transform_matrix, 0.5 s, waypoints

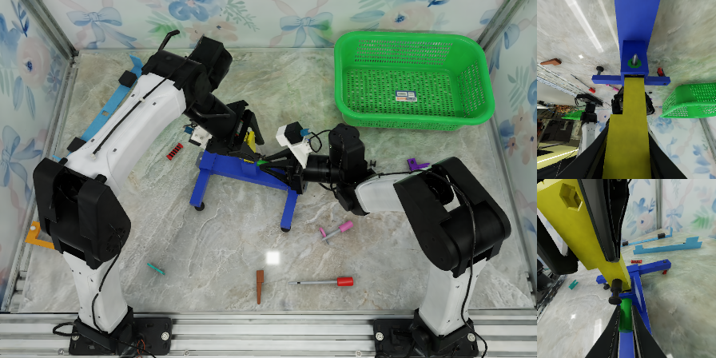R 348 13 103, 19 96 -22, 93 -25 -27, 15. L 346 35 182, -16 -61 -78, 97 -26 1, 37. Camera -2 0 844, 39 1 -92, 0 -100 -1
right matrix: 0.316 0.930 0.187 0.348 0.156 -0.246 0.957 0.013 0.936 -0.273 -0.223 0.103; gripper: 0.015
left matrix: 0.211 0.965 -0.156 0.346 0.751 -0.262 -0.606 0.035 -0.625 0.010 -0.780 0.182; gripper: 0.037

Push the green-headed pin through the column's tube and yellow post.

right matrix: 0.139 0.964 0.227 0.350 0.195 -0.252 0.948 0.013 0.971 -0.087 -0.223 0.101; gripper: 0.013
left matrix: 0.205 0.965 -0.161 0.346 0.746 -0.261 -0.613 0.035 -0.634 0.006 -0.773 0.182; gripper: 0.036
